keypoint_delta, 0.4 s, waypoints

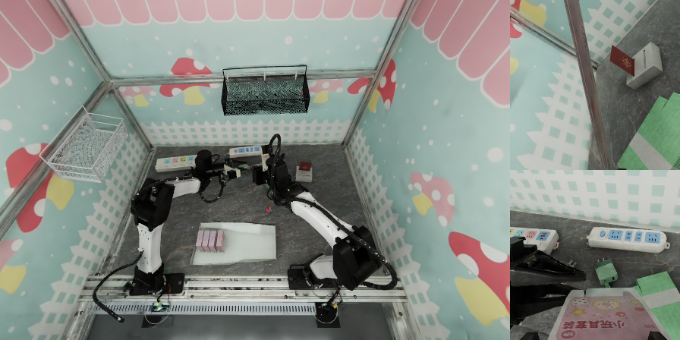R 1 681 529, -41 42 81, 91 17 37, 62. L -68 759 597, 96 11 27, 6 82 -56, 17. Camera 922, -2 80 60, 100 2 0

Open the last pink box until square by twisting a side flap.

R500495512505527486497527482 L497494503499495503500502497
